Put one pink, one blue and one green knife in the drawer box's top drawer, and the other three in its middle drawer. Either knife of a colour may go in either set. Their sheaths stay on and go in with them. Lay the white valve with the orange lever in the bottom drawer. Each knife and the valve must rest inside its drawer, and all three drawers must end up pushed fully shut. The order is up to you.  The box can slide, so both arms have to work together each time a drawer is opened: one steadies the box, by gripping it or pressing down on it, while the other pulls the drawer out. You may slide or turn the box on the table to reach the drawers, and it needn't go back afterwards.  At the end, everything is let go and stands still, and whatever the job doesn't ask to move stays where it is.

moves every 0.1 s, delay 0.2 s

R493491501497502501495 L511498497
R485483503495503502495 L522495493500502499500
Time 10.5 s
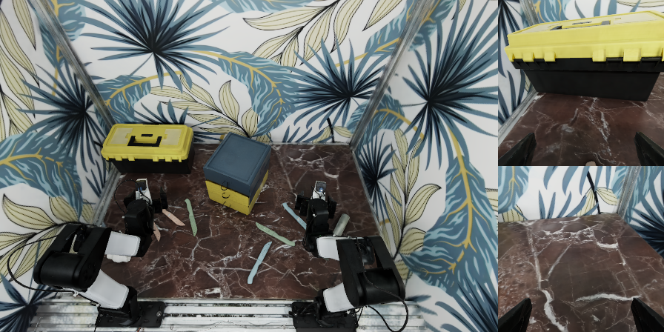C553 R566704370523536590597496477093 L405701372476523594597512522093

R472463507492506504490 L541491486501503498491
R465448509491509505492 L551485480502503497491
R461444505488511505488 L558483475501503496488
R462451497485512503492 L558485472500502496493
R464460490483512501490 L555488470500503497490
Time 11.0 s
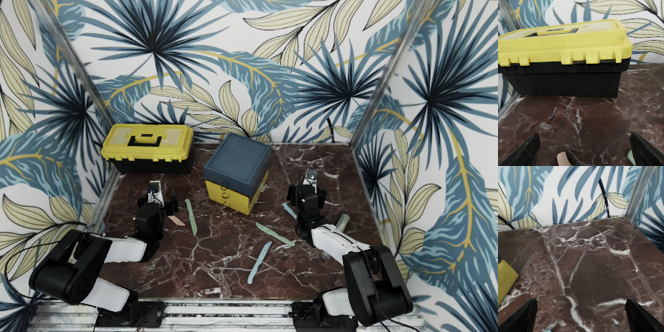C553 R553691375521541589597500477080 L421697369486522596599510512083

R465463489484512500493 L555488470500504497493
R463467489484512499489 L555484470501505497490
R461467490485512499492 L557479471502506496493
R457474490487512499488 L557477470502506495491
R456481490488512499491 L556478469501507495494
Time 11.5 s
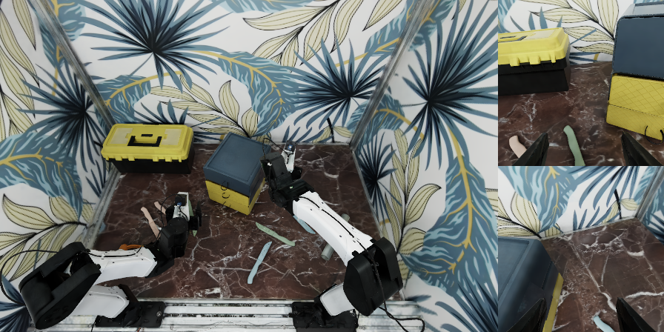C553 R533669378522551583596504472065 L447694356501523597600508497069

R466494488489512498491 L554480468501507496491
R476500488490511497495 L551482469500506497494
R495504488493510495500 L541487476500504498494
R506501490496508495500 L532491482500502499500
R512500492498506495500 L514495491
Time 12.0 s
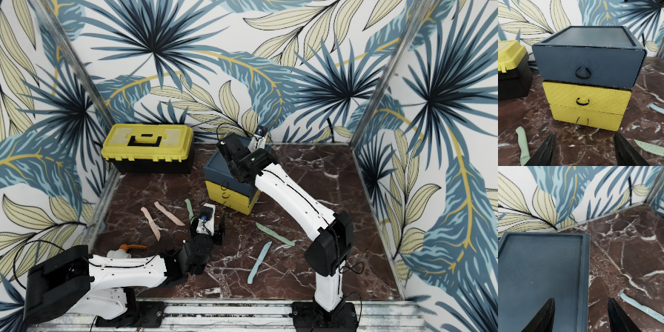C553 R508660379525562574593505464049 L476685341522521595597501477054

R510497495500504496500 L505497497
R507495498501503497500 L499496501500497499500
R506494499502503497500 L499496501500497499500
R504494500502502498500 L500495501
R502497500 L500494502
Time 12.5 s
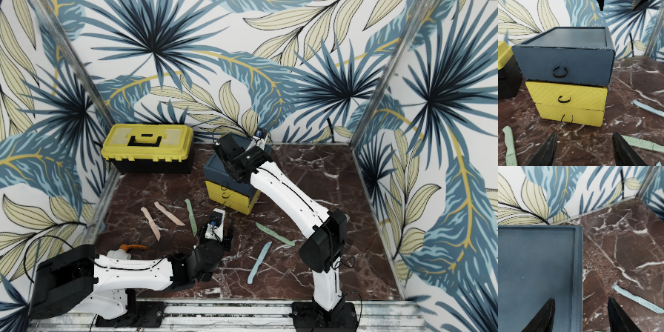C553 R510661376530565570592501460049 L482685337525521594597501474052

L500495501
L500498500
hold
R499502500
R499502501
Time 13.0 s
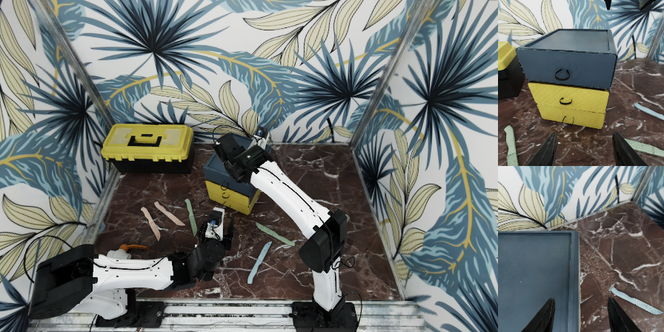C553 R511659376533563571591500458049 L482684337523521595597500476052

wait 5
R498508507
R496516514
R497528519
R499538520
R502535517
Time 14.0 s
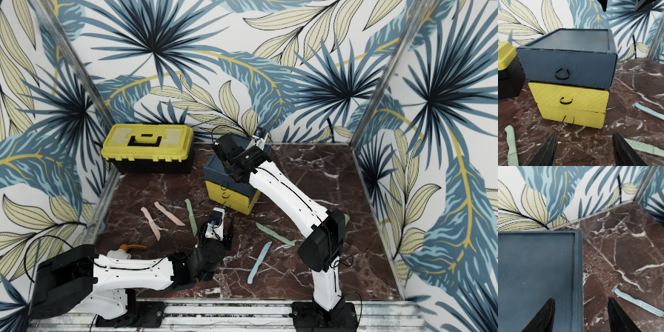C553 R509662378532562571591501458049 L482684337523521595597501477052

R502527514
R500519511501498502500
R499517509501498502500
R501512506
R503512502497498501500
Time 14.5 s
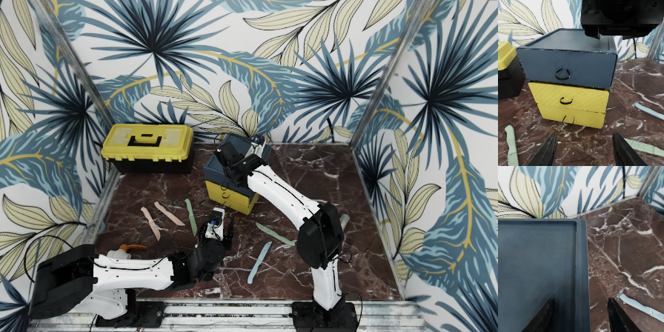C553 R510673383534561572591499458049 L482684337523521595597501477052

R504511498495498500479
R505511497494498500479
R506511495494498499489
R503512495494497500500
R503511495494498500500
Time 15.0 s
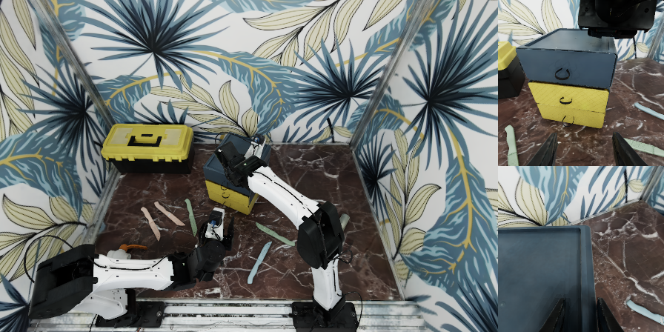C553 R510674385533559574590503457029 L482684337523521595597501477052

R503511495494498499500
R503510496494499498472
R502510496495499498472
R498511497496498499489
R497510498497499500491
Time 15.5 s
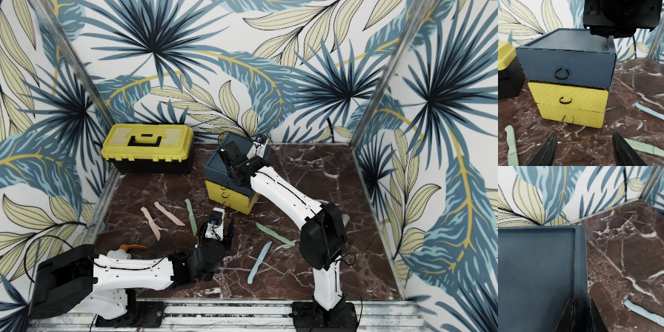C553 R511674385532560573591502458011 L482684337523521595597501477052

R497510498497499500491
R497510498497499500491
R497510498497499500490
R497509498497499500490
R497504498497499500490
R497497498497499500490
R497491498497499500490
R497485498497499500490
R497485498
R497485498
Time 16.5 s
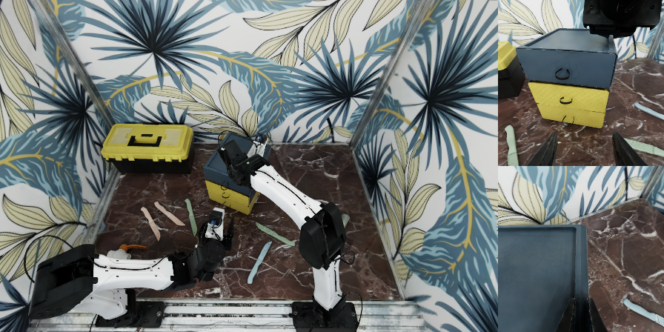C553 R511674385532561572591501458011 L482684337523521595597501477052

R498485498
R498485498
R498485499
R498485499
R499486500
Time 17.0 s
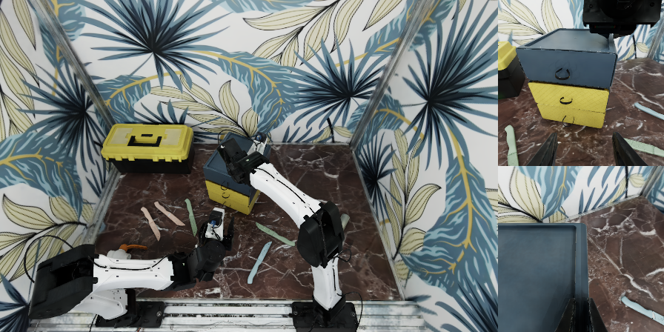C553 R511674385532563570591500459011 L482684337523521595597501477052

R499486500503500500490
R499486501504500500490
R499487502504500500490
R500488503505500500490
R499488503505500500490
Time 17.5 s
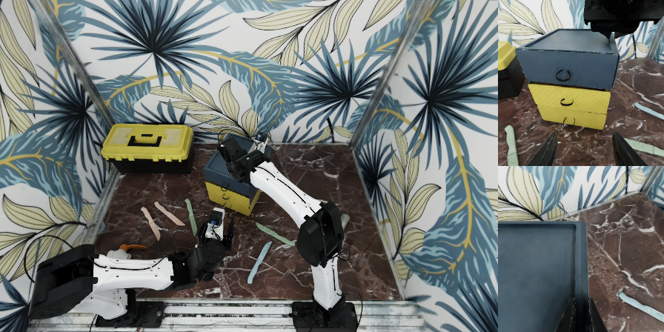C553 R511673384532566568591499459011 L482684337523521595597501476052

R499489503505501500490
R500489503505501500490
R500489503505501500490
R500490504505501500490
R500490504505501500490
R500490503505501500490
R500490503505501500490
R501491503504501501490
R502492503504501501490
R502493503504502501490
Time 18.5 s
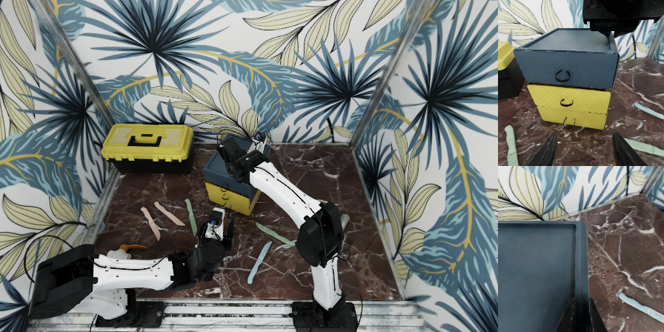C553 R511673383532565569592498460011 L482684337523521595597501476052

R503493503503502501490
R503493503503502502490
R503494503503502502490
R503494503503502501490
R503494502503502501490
R502494502503502501490
R502494502503502501490
R502494502503502501490
R502494502503502501490
R502495502503502501490
R502495502503502501490
R502495502503502501490
R502495502502502501490
R502495502
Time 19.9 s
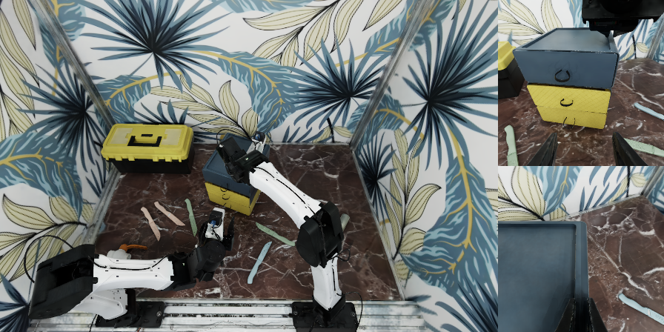C553 R510673383531565569592498461011 L482684337523521595597501476052

R501496502
R500496501
R499496501
R499497501
R499497501
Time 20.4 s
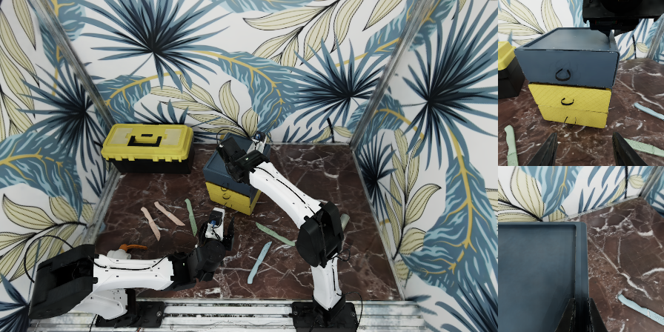C553 R511672384533564570591497460011 L482684337523521595597501476052

R498497501
R498498501
R497499501
R496500501
R496500501
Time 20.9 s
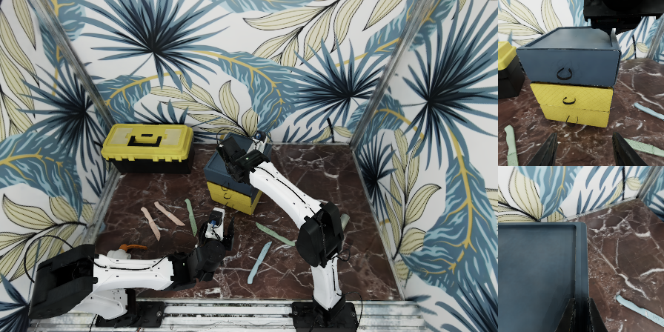C553 R512671383534563570591497459011 L482684337523521595597501476052

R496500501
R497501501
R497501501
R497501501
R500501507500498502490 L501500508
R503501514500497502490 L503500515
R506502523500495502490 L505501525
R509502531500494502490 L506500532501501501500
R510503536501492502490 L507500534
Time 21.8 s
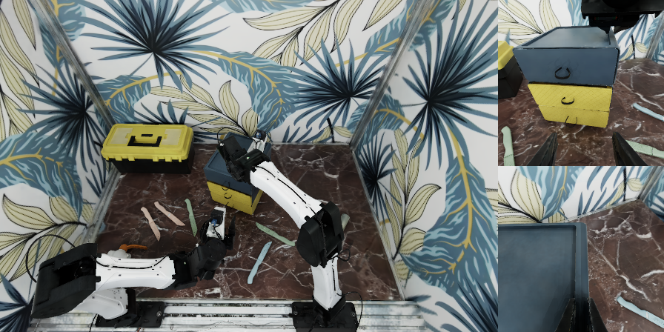C553 R512671385533563570592497460011 L483684339523521595597500476052

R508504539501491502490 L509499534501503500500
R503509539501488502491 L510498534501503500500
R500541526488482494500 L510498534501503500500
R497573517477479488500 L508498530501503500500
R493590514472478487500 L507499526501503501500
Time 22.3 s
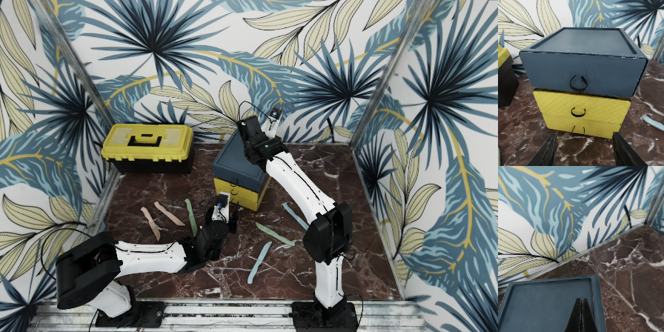C553 R520653401529547583590517459000 L485685353523521595597500477052

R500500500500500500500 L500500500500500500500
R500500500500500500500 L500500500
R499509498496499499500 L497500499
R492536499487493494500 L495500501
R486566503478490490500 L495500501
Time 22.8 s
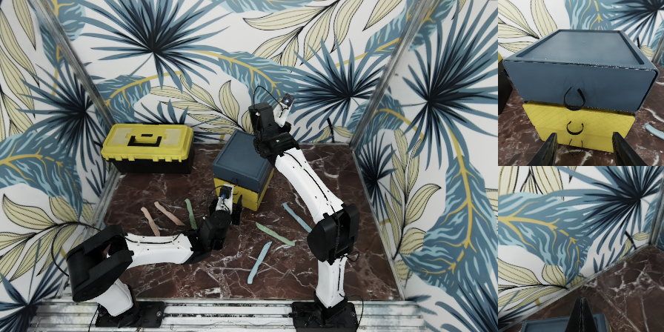C553 R526641407531534589587527459000 L488685358524521595597500475052

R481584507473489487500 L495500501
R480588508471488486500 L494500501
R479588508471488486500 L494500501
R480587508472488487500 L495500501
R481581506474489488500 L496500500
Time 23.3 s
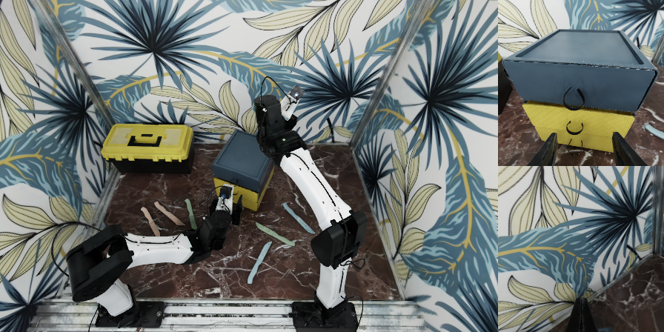C553 R529628405533524591584538460000 L488685358524521595597500475052

R485562502479490491500 L497500500
R491534498486493495500 L497500500
R496511496493495499500 L497501500
R499501496497498500500 L498501500
R500497497 L498501499
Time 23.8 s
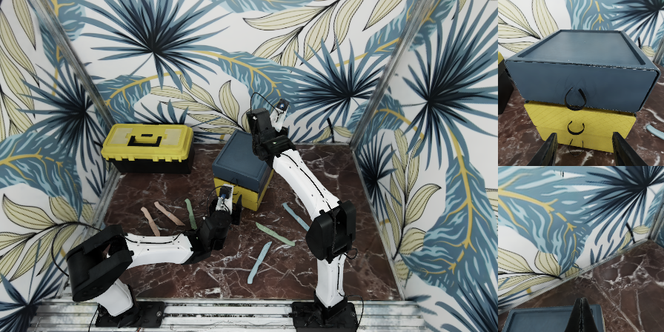C553 R525649407529540587590520461000 L488685358524521595597500476052

R501494498
R502493499
R501492500
R501492500
R501493500
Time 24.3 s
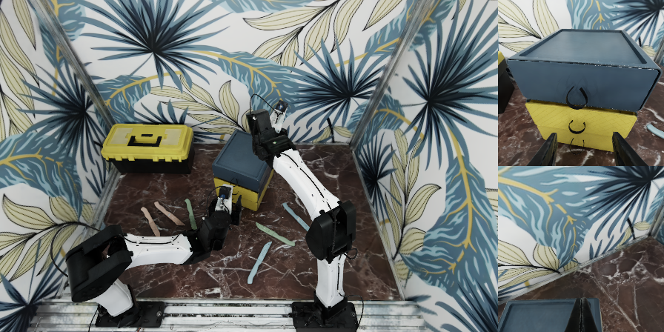C553 R524651406527544586591517462000 L487685358523521595597500476052

R502496500
R501498499
R501498499
R501498499
R502498500 L498511503500504500511
R502498500 L496523504499507501511
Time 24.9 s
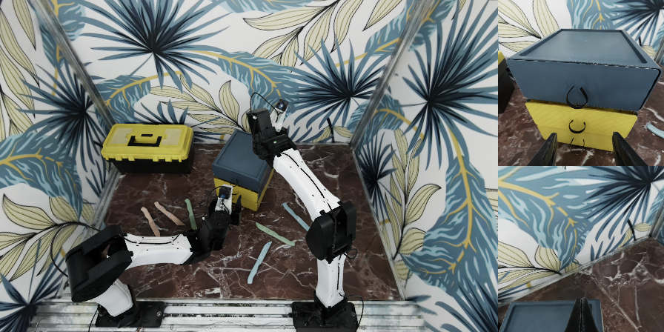C553 R524650406527543586591518462000 L487685358523521595597500476052

R501498500 L497537509499512501522
R501499499 L503543512500516501517
L513539519500515500512
L520528523502513499500
R501504497497497500514 L525509524504510497500
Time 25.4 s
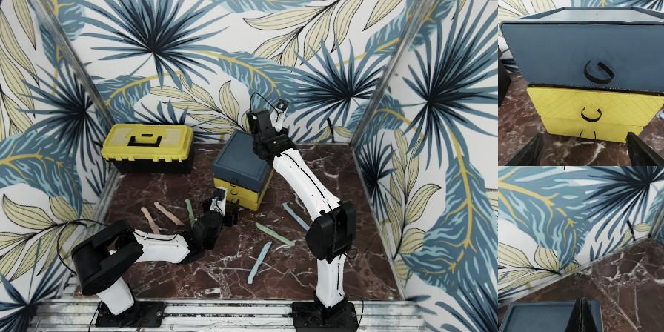C553 R524650406527543586591518462000 L482698362528526593596501471079

R502509495493495499510 L527496526505508496500
R502517490488491497521 L526490525505506497500
R502525487483488495513 L522492523504504498500
R503530485480486493522 L520498521502501500500
R503533484478485493515 L519504521501500501500
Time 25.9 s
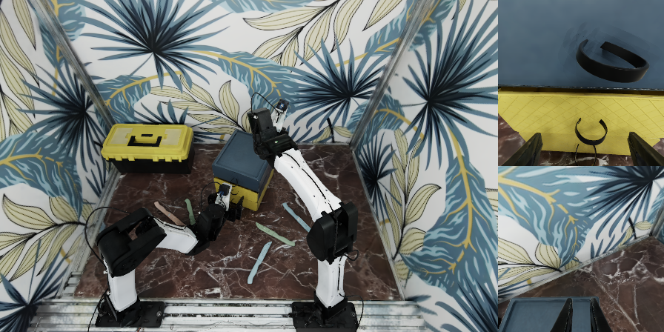C553 R524650405525546585592517464020 L486703371534525591594499466082

R502533484479486493517 L519505522500498501500
R501530485480487493510 L517506523500497501500
R499522489486490495506 L515506523500494501500
R498515492490493497500 L515506522500492501500
R497509496494495498500 L515506522500491501500
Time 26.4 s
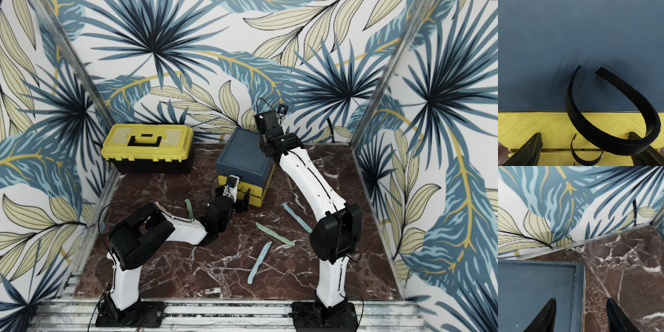C553 R526658401519560578596505473047 L492702377533523592594499467082

R498507497495496499500 L514506522500490501500
R498505499496496499500 L512508522499489501500
R498505499497496499500 L512509521499489501500
R498505500498497500500 L508509515499492501500
R499506500 L504509508499495501500
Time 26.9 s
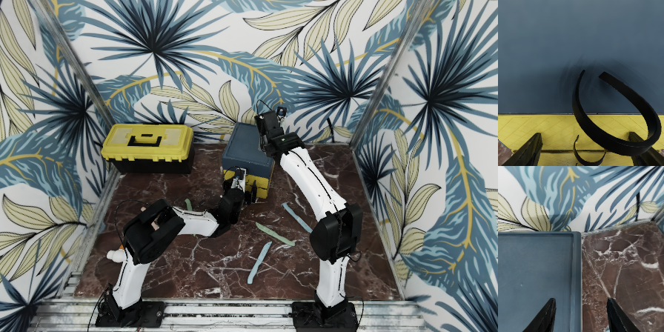C553 R526660399517565574597501477047 L497701386523523595597499477082

R500505500 L502510504499497501500
R500504500 L502510503
R500504500 L499510494
R500504500 L496510485500500501500
R500504500 L489510468499501501492
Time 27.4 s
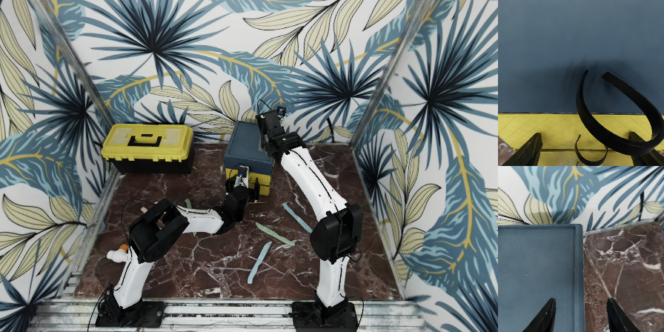C553 R526660399515565574598502479047 L499701388518523596598499481082

R500504500 L485507453500503501492
R500502500 L487482444503505497487
L491457444506505493491
L495438457508503492486
L498432468508501492490
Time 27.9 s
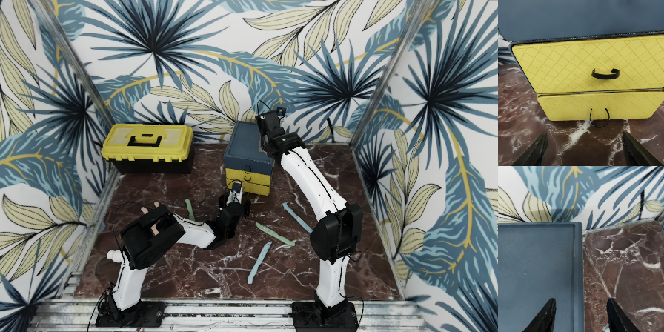C553 R526661399515566574598501479047 L491708373518530594598506479068

L499445479506500495490
L497465483502500500495
L498489488499500503500
L499501492498501504500
L501504495498501503500
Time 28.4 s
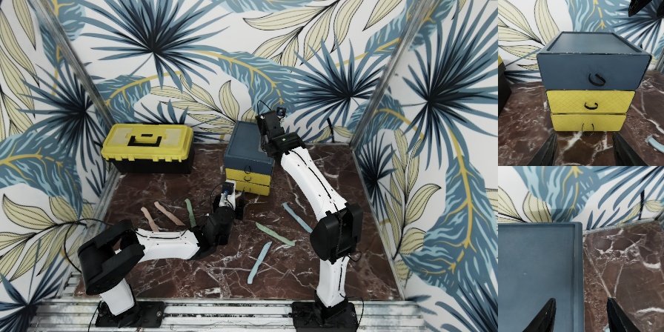C553 R526661399515566574598501479047 L490684362521518596598498479052

L502502495
L503500496
L503499496
L503498496
L502497497
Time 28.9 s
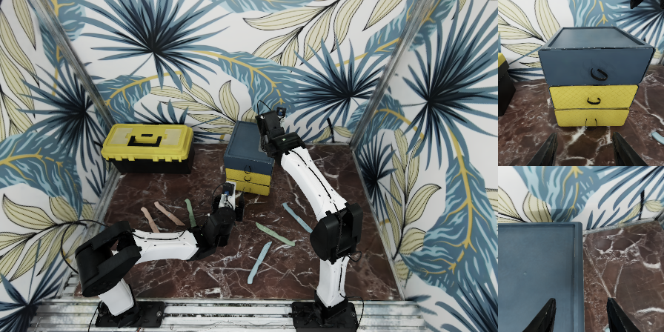C553 R526661399515566574598501479047 L489685362520521596598501479052

L501498498
hold
hold
hold
hold
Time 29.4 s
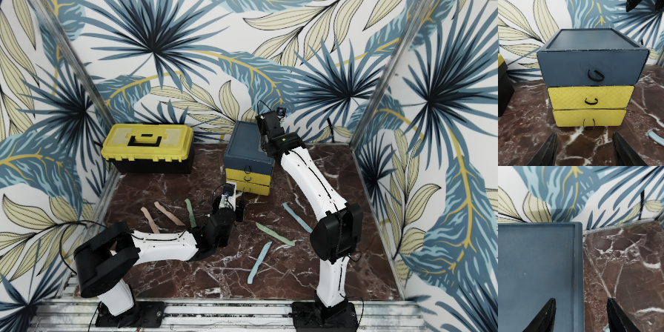C553 R526661399515566574598501479047 L490685361521520596598500478052

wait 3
R500506508 L505499510
R499512516499499499500 L509499519
R499524520 L516498532
R500533521 L521499542500499500500
R500529516 L522503546
R499525512 L521506545
R497520511 L517507540499501503500
R497519510 L513508536499501504500
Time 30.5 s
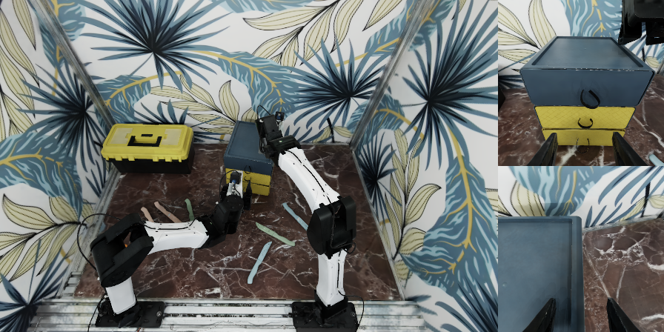C553 R527671404517567572598499478047 L496682372520518596598497480052

R498514508 L509509530499501504500
R498511505 L507509526499501504500
R499511502498498500480 L505509518499502504480
R499511501498498500480 L503509512499501504480
R499511501497498500489 L503508508499501504489
